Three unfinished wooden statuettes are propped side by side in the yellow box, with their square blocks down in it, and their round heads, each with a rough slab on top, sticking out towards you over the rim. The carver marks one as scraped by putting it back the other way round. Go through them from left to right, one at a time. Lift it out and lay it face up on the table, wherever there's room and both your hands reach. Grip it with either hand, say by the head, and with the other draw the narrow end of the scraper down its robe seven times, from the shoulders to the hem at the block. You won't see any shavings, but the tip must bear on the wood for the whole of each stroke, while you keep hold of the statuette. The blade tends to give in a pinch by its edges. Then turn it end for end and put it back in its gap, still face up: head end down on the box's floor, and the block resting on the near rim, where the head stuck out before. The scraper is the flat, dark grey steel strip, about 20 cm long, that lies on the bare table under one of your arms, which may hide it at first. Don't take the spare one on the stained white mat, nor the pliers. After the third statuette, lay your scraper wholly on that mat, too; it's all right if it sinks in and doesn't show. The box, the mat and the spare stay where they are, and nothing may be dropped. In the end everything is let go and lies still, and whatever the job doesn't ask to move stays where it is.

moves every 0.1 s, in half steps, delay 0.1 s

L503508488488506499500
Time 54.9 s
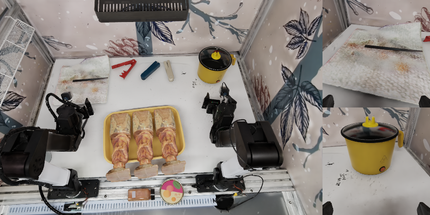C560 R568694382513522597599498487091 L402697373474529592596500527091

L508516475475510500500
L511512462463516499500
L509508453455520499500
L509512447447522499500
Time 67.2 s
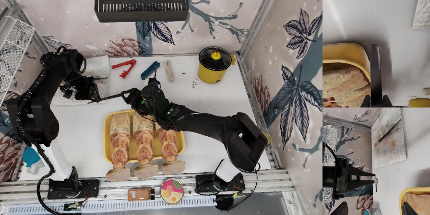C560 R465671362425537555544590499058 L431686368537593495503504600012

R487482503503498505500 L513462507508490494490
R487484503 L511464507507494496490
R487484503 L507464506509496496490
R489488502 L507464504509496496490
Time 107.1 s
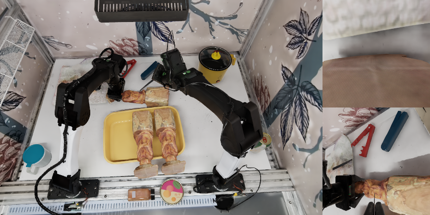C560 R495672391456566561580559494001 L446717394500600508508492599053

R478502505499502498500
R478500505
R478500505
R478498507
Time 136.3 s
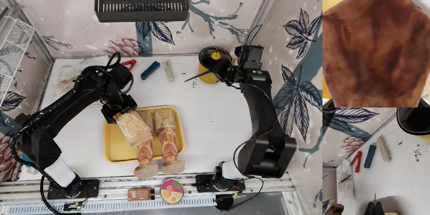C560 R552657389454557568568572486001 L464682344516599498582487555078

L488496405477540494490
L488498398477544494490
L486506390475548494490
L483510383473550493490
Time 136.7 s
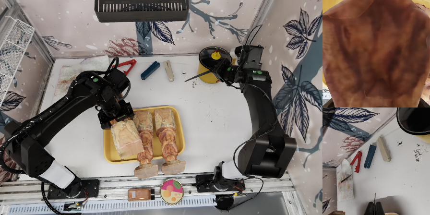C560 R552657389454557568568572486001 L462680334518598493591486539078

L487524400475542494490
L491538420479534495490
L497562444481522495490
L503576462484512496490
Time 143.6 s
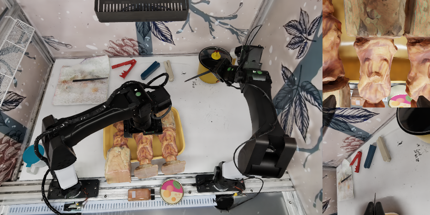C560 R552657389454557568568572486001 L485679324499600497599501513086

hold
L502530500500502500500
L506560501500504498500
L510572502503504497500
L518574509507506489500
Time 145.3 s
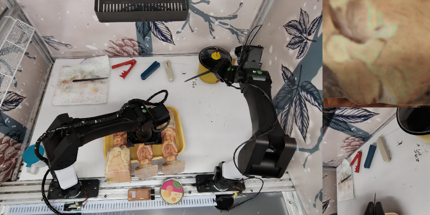C560 R552657389454557568568572486001 L484704323498600497599502512086

L501514506
L501510506
L499508504
L499508504
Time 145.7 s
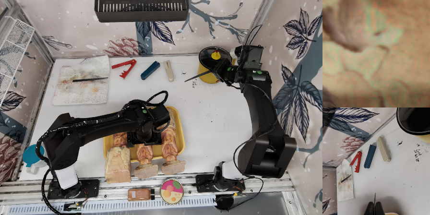C560 R552657389454557568568572486001 L484705323497600497599503512086

L499508504
L499506504
L499504504
L499504504
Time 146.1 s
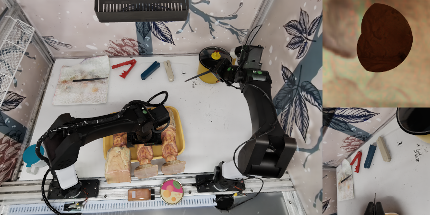C560 R552657389454557568568572486001 L485705323498600497599502510086

L499502504
hold
hold
hold
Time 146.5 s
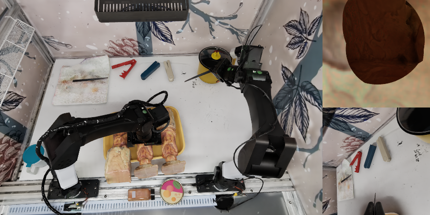C560 R552657389454557568568572486001 L484706324498600497599502510086

hold
L500500500500500500460
L500500500500500500460
L502498500499500498460
L502498500498500500460
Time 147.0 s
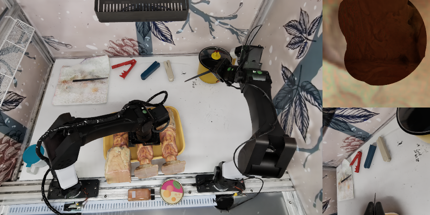C560 R552657389454557568568572486001 L484706324498600497599503510076

L502498500500500498460
L499478498500500500490
L495458497500498502490
L487422493501498506490
L480386491502498509490
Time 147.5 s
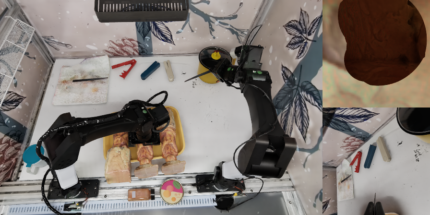C560 R552657389454557568568572486001 L484705324496600496599504510076

L496362499510500500490
L510356509516500492490
L507388506516500492490
L498420501514498495490
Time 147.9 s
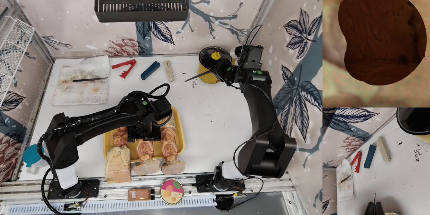C560 R552657389454557568568572486001 L485692325496600496599504510076

L489446495511498498490
L489452495511498498490
L496452499514500495490
L500452502514500493490
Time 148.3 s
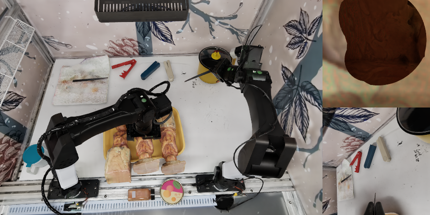C560 R552657389454557568568572486001 L484690324494600496599506510076

L501452502512500493490
L501456504511498490490
L501470506508498494490
L499490504
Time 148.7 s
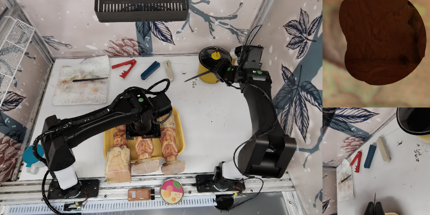C560 R552657389454557568568572486001 L484684324497600501599503511076

L500504502
L504510501
L506510501
L506510501
L506510501
L504510501
L504508501
L504508501
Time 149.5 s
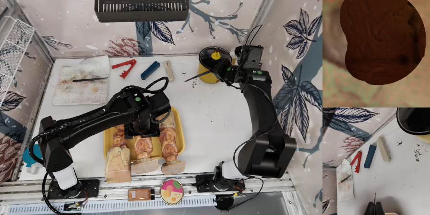C560 R552657389454557568568572486001 L484683324498600502599502511076

L502508500
L502508500
L500506500
hold
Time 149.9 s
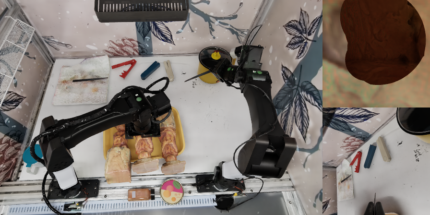C560 R552657389454557568568572486001 L484684325497600502599502511076

hold
hold
L500494516500512500490
L502488533502524499490
L507482557505540497490
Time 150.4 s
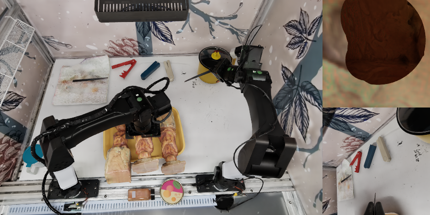C560 R552657389454557568568572486001 L485684325497600502600503509076

L507474580508548492490
L505476592511554490490
L501482591511558490490
L502490587511562490490
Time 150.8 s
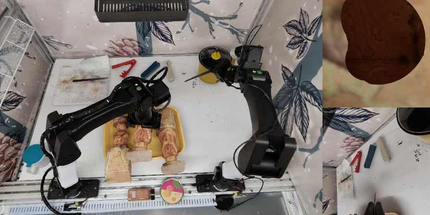C560 R552657389454557568568572486001 L485683336500600504599500489076

L504496585511564488490
L506500584512566486490
L510500585512566484490
L515502584512566482490
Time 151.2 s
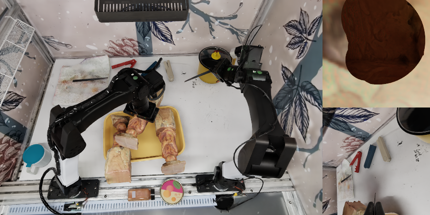C560 R552657389454557568568572486001 L482685347501600504593500462076

L517502584513566479490
L517502582513566479490
L517500582514564477490
L519500583514564477490
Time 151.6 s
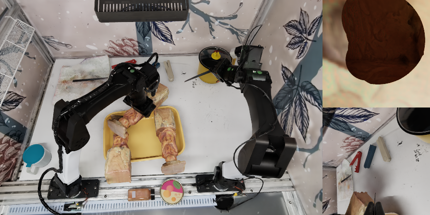C560 R552657389454557568568572486001 L480690357504600504578499438076

L519500583512564474490
L520502581513564472490
L520504579513564472490
L520506577513562470490
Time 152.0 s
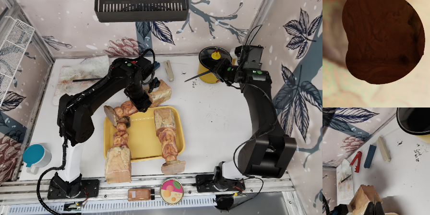C560 R552657389454557568568572486001 L477695367508600502558497419076

L523506576512562468490
L524508572512562466490
L522510569512562466490
L522512563513562464490
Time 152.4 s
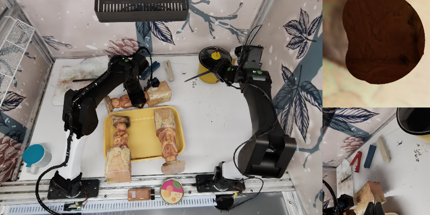C560 R552657389454557568568572486001 L474701377513599500535495406076

L523514559513562464490
L523518557513560462490
L524516553511556462490
L531502541511542464490
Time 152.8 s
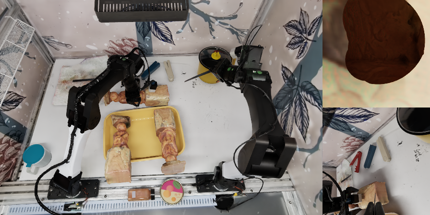C560 R552657389454557568568572486001 L471710384517599497509495400076

L533496533508532465490
L537490525508524467490
L538494523506520466490
L536498521504516468490
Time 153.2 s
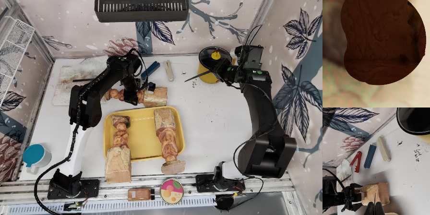C560 R552657389454557568568572486001 L470714388520598497494498400076

L533494516503510472490
L530494511500506475490
L527498507497504477490
L526504504495502478490
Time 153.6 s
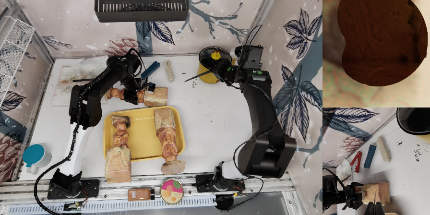C560 R552657389454557568568572486001 L471715390523597498490500401076

L524508502495502478490
L523514499495500480490
L523512499495500480490
L521512497492500482490
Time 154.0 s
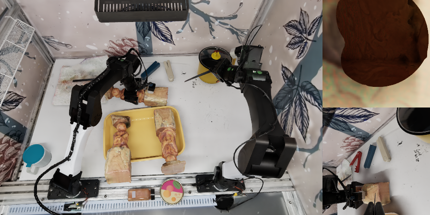C560 R552657389454557568568572486001 L472716391525597498489501401076

L518510494492500484490
L518508494492500484490
L518508494492500484490
L518508494492500484490
L518508494492500484490
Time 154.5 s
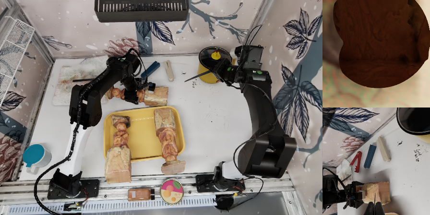C560 R552657389454557568568572486001 L472716391526596498490501401076

L516506494493502488490
L514502493496502491490
L512498493498502493490
L508498494
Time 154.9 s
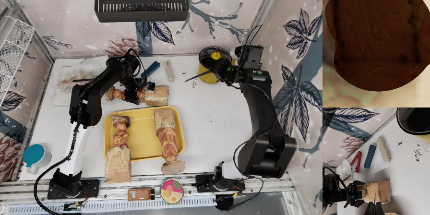C560 R552657389454557568568572486001 L473718392531595497490500400076

L508498492
L506496493
L505496495
L501496496
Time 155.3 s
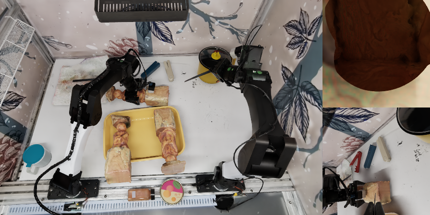C560 R552657389454557568568572486001 L473718391532595496490500401076

L501496496
L501496496
L500496498
L499496498
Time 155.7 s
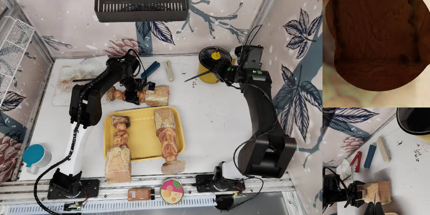C560 R552657389454557568568572486001 L474718391533594496490499401076

L499496498
L499496498
L499496498
L499496498
L499496498
L499496498500500502515
L499496498500500502515
L498496500500500502514
L493500504
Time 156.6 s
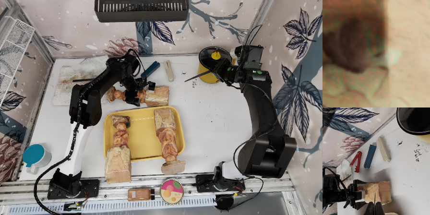C560 R552657389454557568568572486001 L475717390535594494490498401089

L490504506504500507500
L492504508504500507500
L482490508502500507500
L472476506502500507500
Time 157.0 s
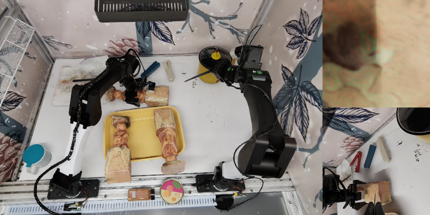C560 R552657389454557568568572486001 L474717390534594494490498401090

L457454500502500511500
L443440497499500514500
L449448500499500512500
L435450505504498517500
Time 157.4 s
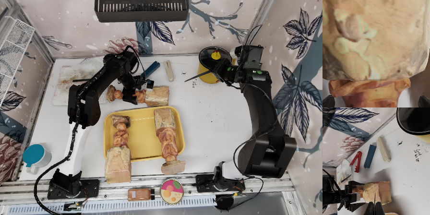C560 R552657389454557568568572486001 L471710390531595495488499401090

L426456501506498524500
L425460502508498527500
L418454507513498532500
L413450512516498535500
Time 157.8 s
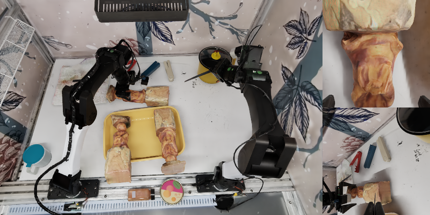C560 R552657389454557568568572486001 L463702391523597499489501401090

L413454510516498535500
R477502503499500498499 L417452513515496530500
R452504505499500496499 L421452512516496527500
R428506509498500491499 L442470511508464516500
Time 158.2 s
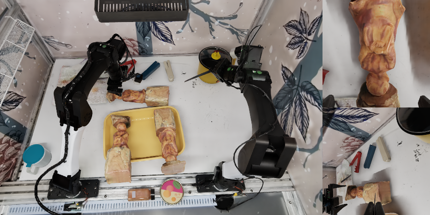C560 R551657389454558567568572485001 L453694392509599507489509401090

R417506513500502492499 L461486507502432507500
R428508516500506492499 L476502505496412499500
R434508519500508490499 L483508504495400495500
R433506521500506490499 L484508506496396493500
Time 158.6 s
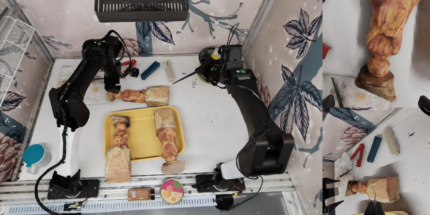C560 R535659389454561564572568487001 L449689392504599512519511402090

R425502521502506490499 L486512507496392493500
R449490523506506493499 L486512507497416495500
R449488523506508493499 L487514509497412495500
R443488523506508493499 L488516507498406493500
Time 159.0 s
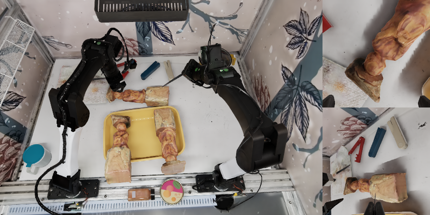C560 R524662389455564562575565488001 L448689392504599512554508416090

R428490524504508491499 L488516507496396493500
R417494519504504493499 L487516509496392491500
R421496520504504493499 L487516509496390491500
R425498521504504493499 L487516509496388491500
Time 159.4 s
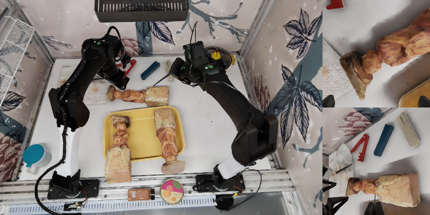C560 R510662391456566561578562489001 L448689392504599512585503448090

R451496517503506495499 L487516509497414495500
R447500516503506495499 L487516509498410493500
R443506515503506497499 L487516509498400493500
R434506517505504497499 L487516509496396491500
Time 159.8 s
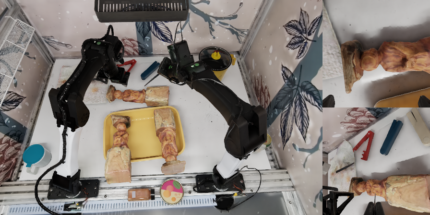C560 R500663392458567561580560490001 L448689392503599512599498489090

R427518513 L487516509496384491500
R430520518504504501499 L489516510497374489500
R442512519505506503499 L489516510496390491500
R448510520507506504499 L489516510496392491500
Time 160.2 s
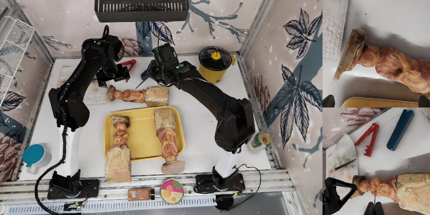C560 R488669393458569559581558491001 L448689392503599512592493539090

R455506518508506502499 L489514510496400493500
R456502518508506502499 L487516509498406493500
R459502517508506502499 L487518509495418495500
R474498514505506503499 L486524507495440497500
